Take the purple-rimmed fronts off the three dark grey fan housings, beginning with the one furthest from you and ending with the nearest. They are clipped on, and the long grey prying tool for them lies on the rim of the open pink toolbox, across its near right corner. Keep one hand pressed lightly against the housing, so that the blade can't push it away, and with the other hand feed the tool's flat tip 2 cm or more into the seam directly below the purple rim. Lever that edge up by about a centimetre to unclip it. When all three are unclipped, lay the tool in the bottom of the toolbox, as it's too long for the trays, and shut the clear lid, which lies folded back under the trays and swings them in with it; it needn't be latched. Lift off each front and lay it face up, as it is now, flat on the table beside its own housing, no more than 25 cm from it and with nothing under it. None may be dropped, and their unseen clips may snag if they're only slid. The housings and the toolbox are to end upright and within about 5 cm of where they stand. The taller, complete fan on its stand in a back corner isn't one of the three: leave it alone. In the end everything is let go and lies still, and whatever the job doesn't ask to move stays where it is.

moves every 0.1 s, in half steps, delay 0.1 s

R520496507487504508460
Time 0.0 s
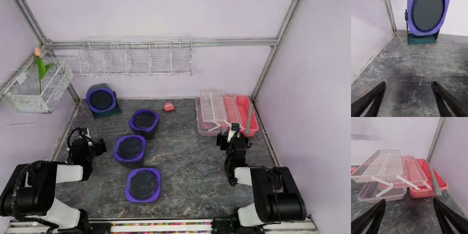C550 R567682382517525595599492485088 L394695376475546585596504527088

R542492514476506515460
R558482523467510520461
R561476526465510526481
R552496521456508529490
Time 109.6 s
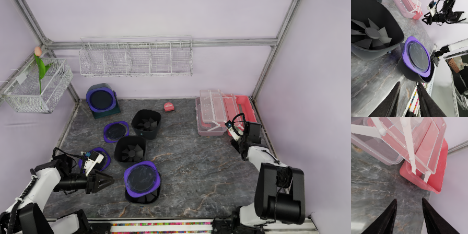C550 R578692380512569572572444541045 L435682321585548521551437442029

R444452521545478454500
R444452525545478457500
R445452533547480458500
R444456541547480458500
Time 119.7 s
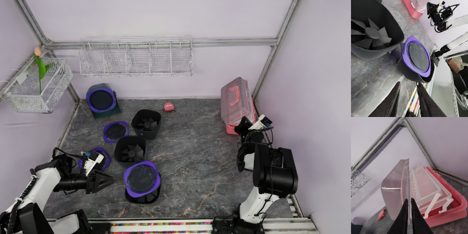C550 R585672396515503599574566487004 L435682321585548521551437442030

R551550489503534555497
R552552487503534555497
R554556485503536555497
R551558486503538555497
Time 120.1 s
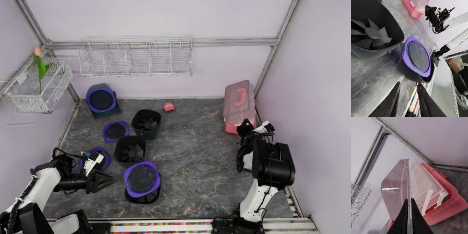C550 R588677396523504597553584484004 L435682321585548521551437442030

R551558486505536554497
R546558485503534552497
R540556487504530548497
R537554488502528544497
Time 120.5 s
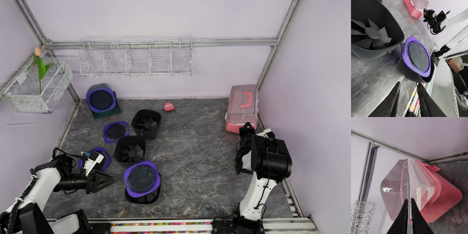C550 R593684396532507595525596485004 L435682321585548521551437442030

R531544488500524533497
R527534488496520522514
R524524488493518512508
R518518489494514505505
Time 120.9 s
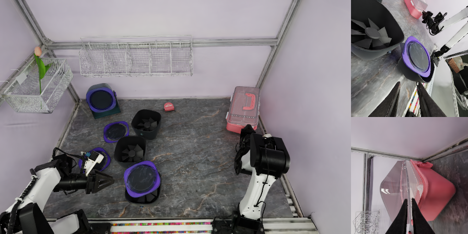C550 R595688395536509593512598486010 L435682321585548521551437442030

R508518493493506502500
R504516495492504501500
R501516496493502500500
R500514497493502500500
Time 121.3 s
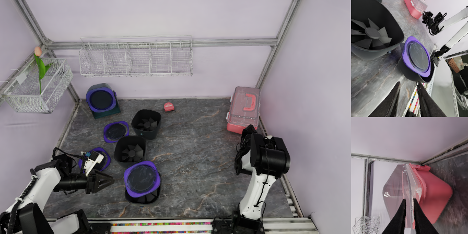C550 R597688395540510591510598486011 L435682321585548521551437442030

R497512498493500500500
R496510499
R494506491
R494502485
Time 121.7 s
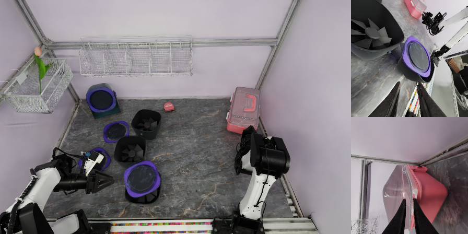C550 R598690394541512590509598483011 L435682321585548521551437442030

R493500480
R492496477
R494488478
R496482479507498498500
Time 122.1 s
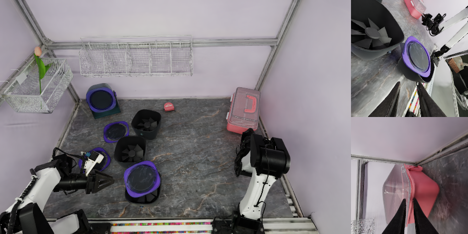C550 R597692392541515590508598480011 L435682321585548521551437442030

R496480482507498498500
R497482488505496496500
R496482492505496496500
R496482495505496496500
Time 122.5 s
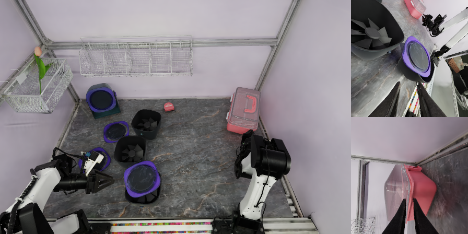C550 R597692390542515590508598480011 L435682321585548521551437442030

R494484495504496498500
R494486495504496498500
R495486496
R496492499
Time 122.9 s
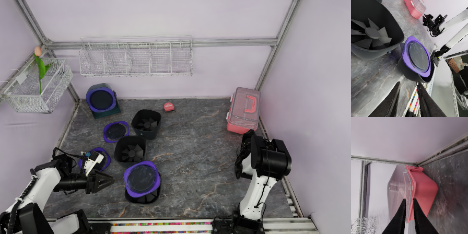C550 R597690389542513590509598482011 L435682321585548521551437442030

R497496500
hold
hold
hold
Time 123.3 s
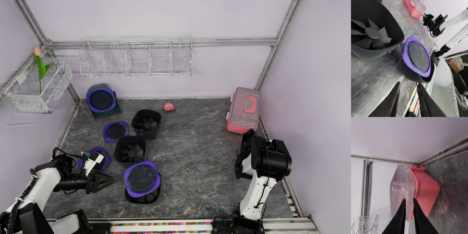C550 R597690389541512591509598483011 L435682321585548521551437442030

hold
hold
R496506505501498506525
R493512510500498513525
R490516513501496518513
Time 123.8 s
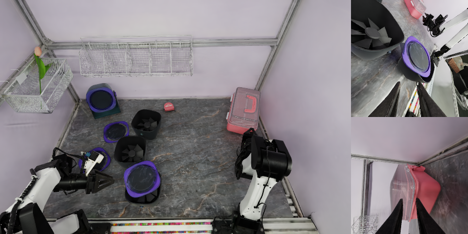C550 R597689389540512591509598483029 L435682321585548521551437442030

R487520518500496523500
R486522522501494526500
R485524524501494526500
R487522520502496521500
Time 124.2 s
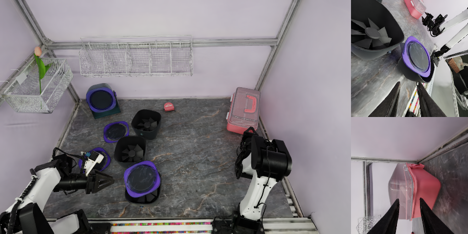C550 R596690390538513591502599485036 L435682321585548521551437442030

R492524521498496516500
R495524524496498512500
R496524525496498509494
R498526523495498506494
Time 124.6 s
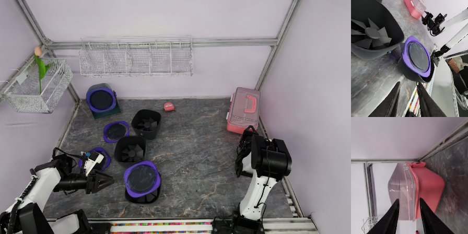C550 R596690392537513592497599487034 L435682321585548521551437442030

R497530518494498505489
R497528518494498505492
R498526516494500505487
R498524516495500506491
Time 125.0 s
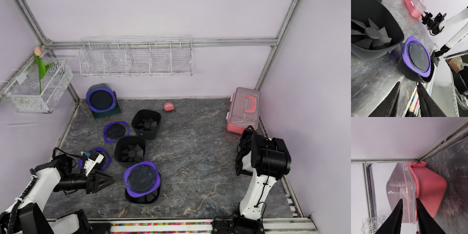C550 R596690394536513592497599487021 L435682321585548521551437442030

R498526513494500505481
R498526513494500505486
R498524513495500506500
R496524512495500506500
